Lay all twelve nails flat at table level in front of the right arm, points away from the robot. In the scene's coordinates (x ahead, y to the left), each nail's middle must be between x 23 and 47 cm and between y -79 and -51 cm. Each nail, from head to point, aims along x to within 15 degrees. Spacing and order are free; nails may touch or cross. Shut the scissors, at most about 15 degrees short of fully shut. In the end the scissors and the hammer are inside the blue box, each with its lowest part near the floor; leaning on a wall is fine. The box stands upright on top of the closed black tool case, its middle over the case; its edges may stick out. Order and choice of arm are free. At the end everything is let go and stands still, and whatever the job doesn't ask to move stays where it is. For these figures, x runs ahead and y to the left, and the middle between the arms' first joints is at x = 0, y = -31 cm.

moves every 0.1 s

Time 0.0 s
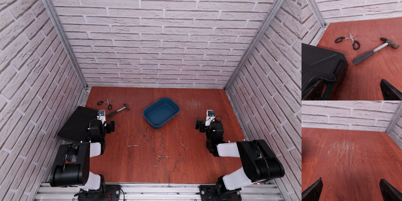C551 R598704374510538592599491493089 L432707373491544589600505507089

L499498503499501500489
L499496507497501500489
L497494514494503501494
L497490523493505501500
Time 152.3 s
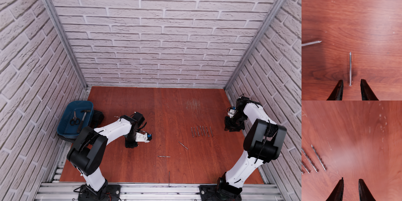C551 R630708353499600495596500472022 L478722337499600495515495401027

L506515504
L503511504
L502510504
L502510504
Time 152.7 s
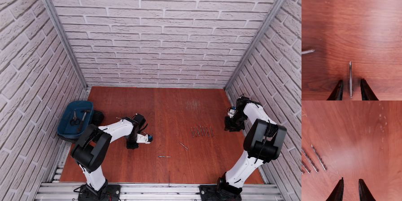C551 R630708353499600495596500472022 L479725338499600494514495401027

L501509503
L501510503
L501514502
L500510502501500500483
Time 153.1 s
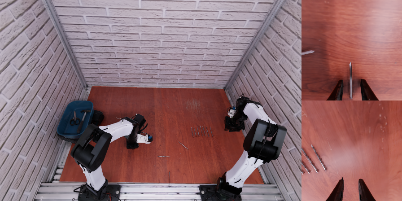C551 R630708353499600495596500472022 L479726338499600495514495401024

L500507502501500500483
L501506499500500499480
L500506499499500500489
L499487499
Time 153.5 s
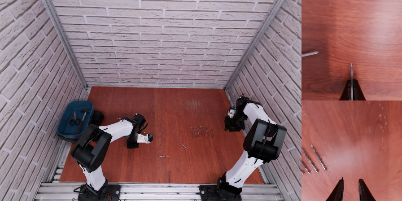C551 R630708353499600495596500472022 L479726339499600496514496401002

L499470498
L499470499
L501474502
L500483501
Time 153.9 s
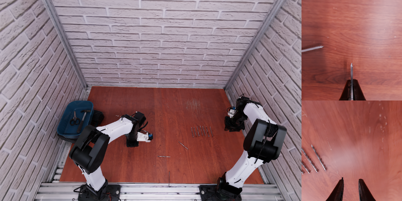C551 R630708353499600495596500472022 L479721338498600494514494401002

L499489500
L500489501
L501489503503500498499
L502490504503500498499
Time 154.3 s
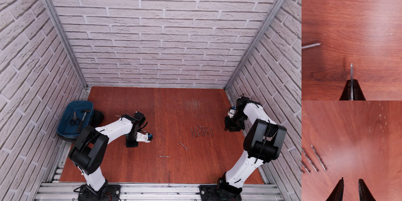C551 R630708353499600495596500472022 L479720337498600494514494401002

L502492504
L502496502
L500499501
L500500500
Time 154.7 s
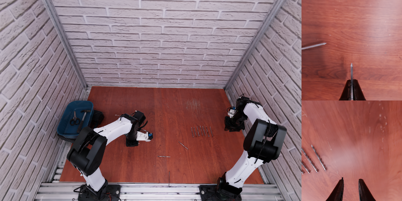C551 R630708353499600495596500472022 L479718338499600495514496401002

hold
L505495500500497499499
L509489500500495498499
L519484501500490496499
L526482500500487495499
L534485499499483494499
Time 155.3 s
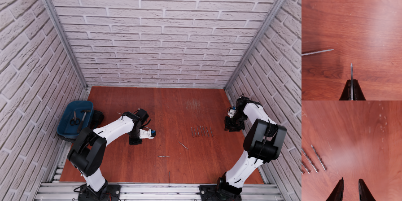C551 R630708353499600495596500472022 L486713339504600497520496402002

L538490498497481494499
L541497498496479493499
L542505499495478494499
L542510499494477494499
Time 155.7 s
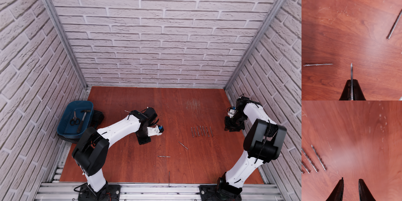C551 R630708353499600495596500472022 L499709338512599497534493406002

L544510501494477494499
L546508504495477493499
L547508505495477493499
L548508505495477493499
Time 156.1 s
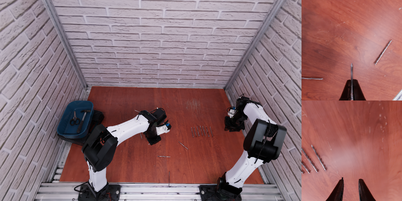C551 R630708353499600495596500472022 L512709337519598496550486414002

L547509504495478493499
L547509504495478493499
L547510505495478492499
L548510506494478492499
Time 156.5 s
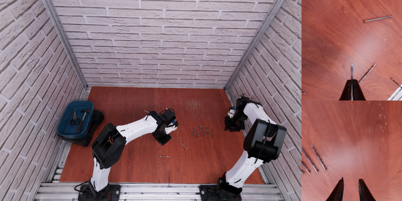C551 R630708353499600494596500472022 L526710337527596496563479425002

L549510506494478493499
L549510506493478493499
L549510505493478493499
L548510504492479493499
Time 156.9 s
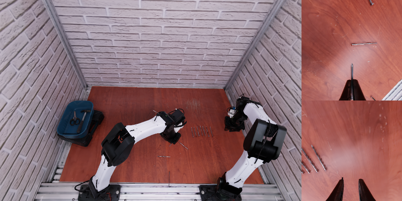C551 R630708353499600494596500472022 L539709337534594496572471437002

L548511505492479493499
L548511505492479493499
L547512505492479493499
L548513505491480493499
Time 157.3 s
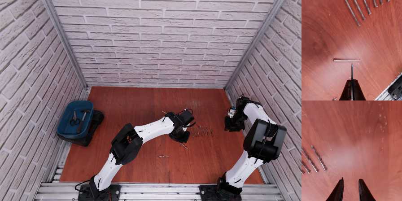C551 R630708353499600494596500472022 L556709337543590496580460455002

L548513505491480493499
L547513505491481493499
L545514504491481494499
L541514504491483494499
